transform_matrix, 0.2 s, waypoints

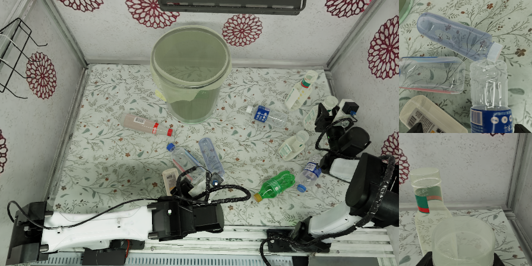R 434 -428 159, 100 -1 -5, -1 -100 -2, 44. L 128 34 142, 58 -23 -78, -64 -72 -27, 75. Camera -25 38 860, 44 -1 -90, 1 -100 2
right matrix: 0.051 -0.009 0.999 0.434 -0.023 -1.000 -0.008 -0.428 0.998 -0.023 -0.051 0.159; gripper: 0.044
left matrix: 0.501 -0.642 0.581 0.128 -0.658 -0.718 -0.226 0.034 0.562 -0.268 -0.782 0.142; gripper: 0.075

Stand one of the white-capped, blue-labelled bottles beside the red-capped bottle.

right matrix: -0.040 0.007 0.999 0.429 0.039 -0.999 0.009 -0.429 0.998 0.040 0.040 0.165; gripper: 0.024
left matrix: 0.527 -0.611 0.591 0.115 -0.618 -0.753 -0.227 0.033 0.583 -0.245 -0.774 0.121
